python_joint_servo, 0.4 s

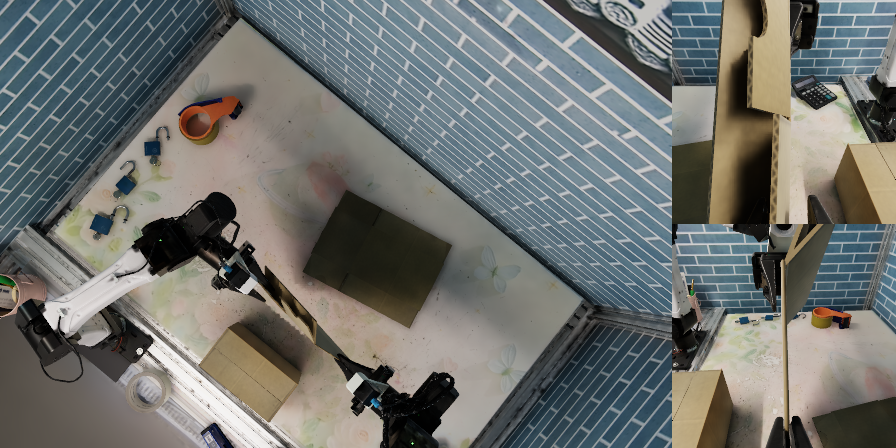R joints 0 95 86 -72 -79 -81, 314 -145 298, 4 98 -19, 100 -4 1, 2. L joints -15 96 83 -38 71 48, 324 51 286, -5 -96 -26, -100 5 2, 23. Camera 445 -27 1355, 6 5 -100, 62 -79 0
right.servo_j([-0.005, 1.657, 1.504, -1.263, -1.376, -1.422])
right.gripper.move(0.002)
left.servo_j([-0.263, 1.669, 1.447, -0.665, 1.231, 0.838])
left.gripper.move(0.023)

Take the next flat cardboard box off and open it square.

right.servo_j([-0.005, 1.657, 1.504, -1.263, -1.383, -1.422])
right.gripper.move(0.000)
left.servo_j([-0.253, 1.647, 1.448, -0.654, 1.264, 0.856])
left.gripper.move(0.024)
